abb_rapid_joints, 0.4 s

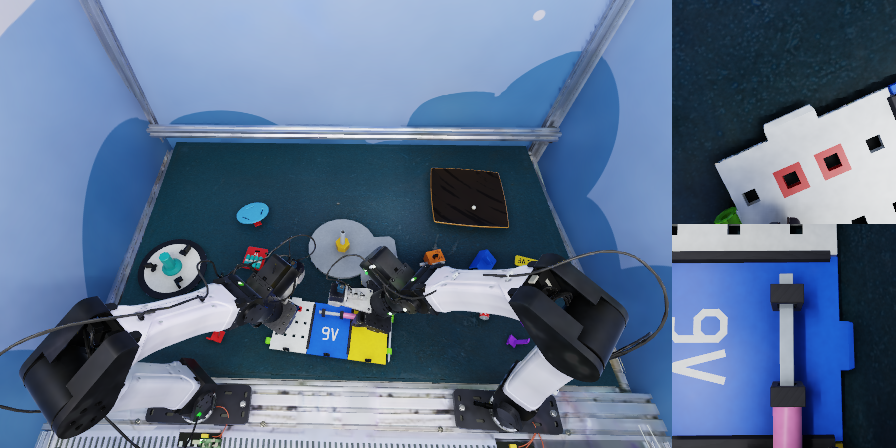R joints 51 96 43 -12 -17 -32, 189 -12 24, 5 50 -86, 99 -10 0, 31. L joints -40 74 29 -26 -3 -9, 195 159 26, 29 -16 -94, -50 -87 -1, 0. Camera -123 27 847, 57 2 -82, 2 -100 0
T_ROB_R: MoveAbsJ [50.8,95.6,43.3,-12.1,-16.8,-31.5], vmax, fine, tool0;
T_ROB_R: g_MoveTo 30.6;
T_ROB_L: MoveAbsJ [-39.8,74.5,29.3,-25.8,-3.5,-8.8], vmax, fine, tool0;
T_ROB_L: g_MoveTo 0.0;

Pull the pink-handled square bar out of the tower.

T_ROB_R: MoveAbsJ [50.8,95.5,42.8,-11.7,-16.3,-30.8], vmax, fine, tool0;
T_ROB_R: g_MoveTo 24.6;
T_ROB_L: MoveAbsJ [-39.8,74.5,29.3,-25.8,-3.3,-8.7], vmax, fine, tool0;
